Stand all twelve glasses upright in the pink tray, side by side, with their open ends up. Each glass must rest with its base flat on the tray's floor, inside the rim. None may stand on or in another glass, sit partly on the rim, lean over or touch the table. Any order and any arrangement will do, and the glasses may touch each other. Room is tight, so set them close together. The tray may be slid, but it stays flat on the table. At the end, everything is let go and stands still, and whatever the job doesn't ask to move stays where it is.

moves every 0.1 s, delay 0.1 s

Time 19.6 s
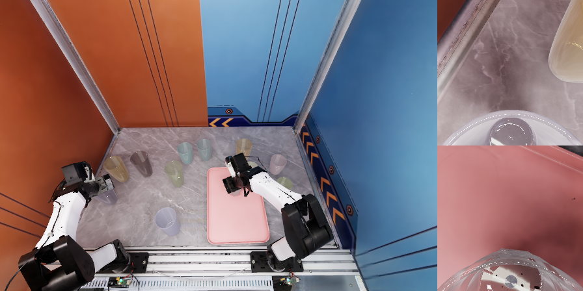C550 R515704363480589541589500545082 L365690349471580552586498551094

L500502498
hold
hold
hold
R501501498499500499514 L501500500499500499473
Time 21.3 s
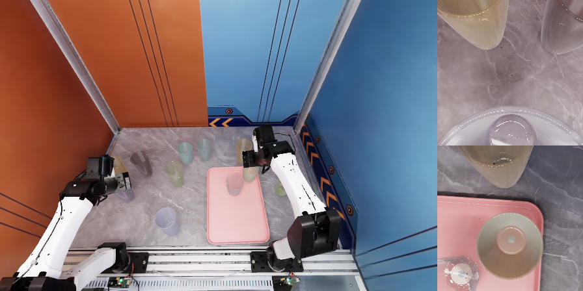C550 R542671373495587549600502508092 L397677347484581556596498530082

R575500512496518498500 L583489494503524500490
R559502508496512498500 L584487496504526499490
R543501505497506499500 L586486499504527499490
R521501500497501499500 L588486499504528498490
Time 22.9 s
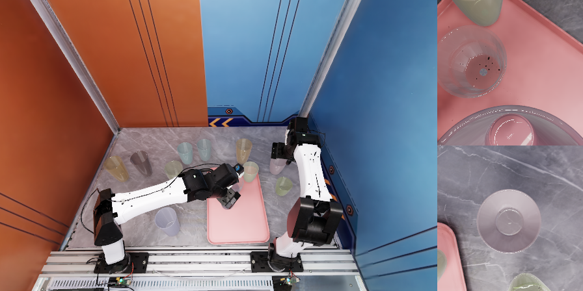C550 R571671378509589545599499483092 L512677339544582537566498425082

L515493497501504499490
L503495497
L502495498
L502494499
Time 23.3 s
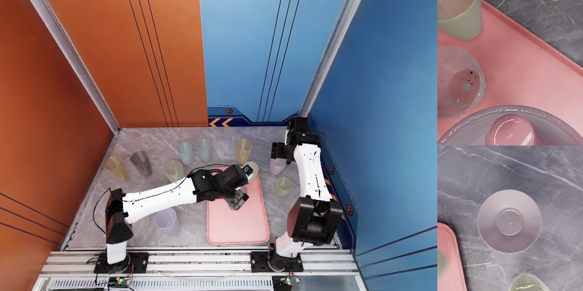C550 R571671378509589545599499483092 L518677338546581536564498423082

L502494499
L503494499
L503494499
L503494500
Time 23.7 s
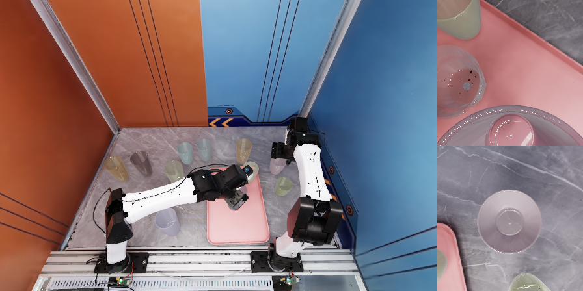C550 R571671378509589545599499483092 L518676338546581536563499422082

L502497500
hold
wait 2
R501503506503500500500 L506502501500500498490
R502506512506500499500 L511504501501500496490
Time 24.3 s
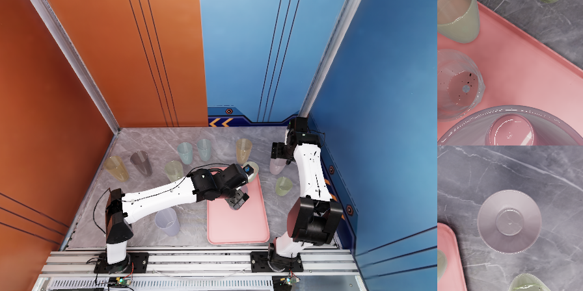C550 R571671378509589545599499483092 L518675338547581536562499422082

R502522515507500499500 L512515501501500496490
R502538514506500499500 L512526501501499497490
R502552512503500500500 L506537500
R502554515 L503540499499499501490
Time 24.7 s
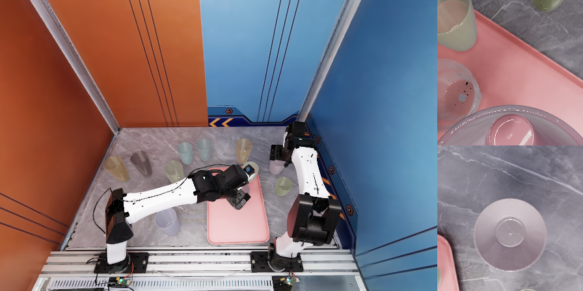C550 R572679380509587548599499483092 L520678338549579536562498422082

R503551519502500500500 L501537499499499502490
R503551519500500500500 L499532499499499502490
R503539520499500500500 L499524499
R503530519499500500500 L499518499
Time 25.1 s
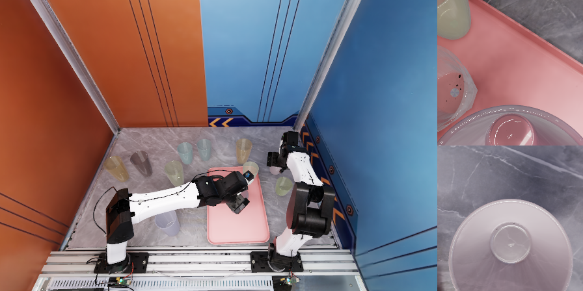C550 R572696385508589546599499483092 L520686338548580536562498421082

R503518518 L501513500
R504508519 L501512500
R503499516503501499500 L500513499
R502496511503500499500 L499512499
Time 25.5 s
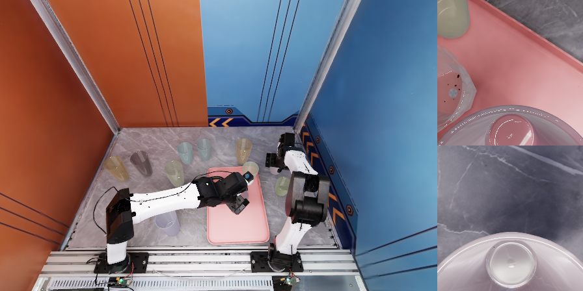C550 R573703389508590543599500483092 L520687338548580536562498421082

R501498504 L499510499
L499505500
hold
L499498501
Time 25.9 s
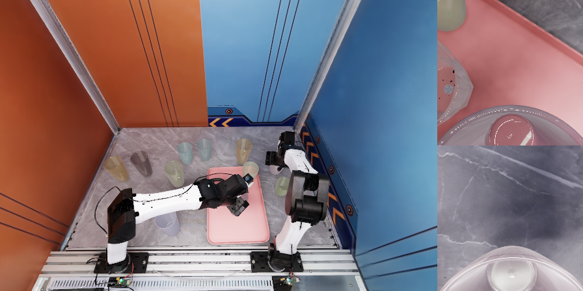C550 R573702391508589545599500484092 L520690337547581535562498422082

L499498501
L499498501
L499499501
L499499501
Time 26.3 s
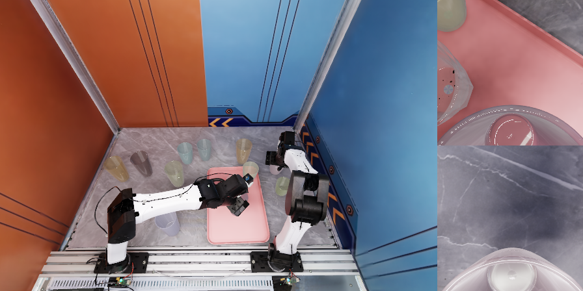C550 R573702391508589545599500484092 L520690337547581535562498422082

hold
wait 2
R500501499500500500468 L497500499500500502514
R500501499500500500468 L494502498499500503513
R500502496499500501482 L487495496497500507510
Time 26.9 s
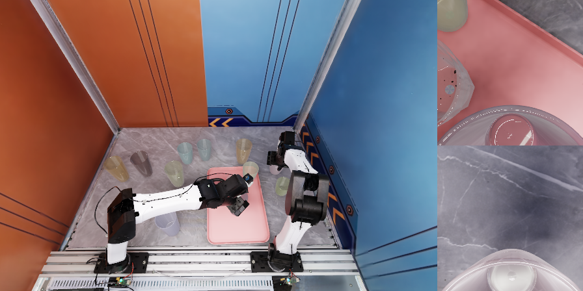C550 R573702391508589546599499484077 L520690338547581536563498422088

R499504493497500501485 L481487493496500510500
R498495487494500501485 L481458498497498507500
R496485480491499502485 L484434503499497502500
R491459476492492502490 L468431516499494500500
